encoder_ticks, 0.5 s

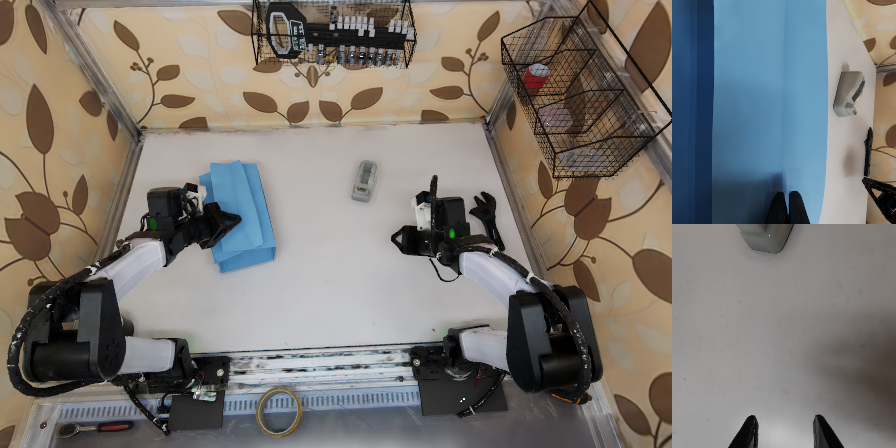R joints 6 71 30 -11 -22 15, 285 -208 69, 51 43 -74, 12 -89 -44, 29. L joints -2 79 37 -3 36 -41, 334 194 109, 54 -61 -58, 14 -61 78, 0. Camera -140 -21 875, 51 -3 -86, -5 -100 1
2119,2860,2388,1919,1802,2214,29,2024,2952,2465,2016,2460,1581,0

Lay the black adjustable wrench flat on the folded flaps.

1904,2807,2355,1974,1728,2016,37,2023,2954,2459,1998,2452,1578,0
